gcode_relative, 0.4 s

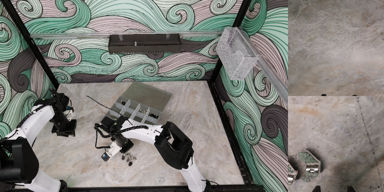R 226 51 46, 6 8 -99, 71 69 10, 31. L 271 311 117, -2 0 -100, 5 -100 0, 31. Camera -131 -66 881, 65 0 -76, -2 -100 -2

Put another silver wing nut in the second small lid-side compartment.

T1 G91 G1 X-8.3 Y-1.3 Z-3.1 A-0.4 B0.4 C-0.2 S30.5
T2 G91 G1 X0.0 Y0.0 Z0.0 A0.0 B0.0 C0.0 S30.0
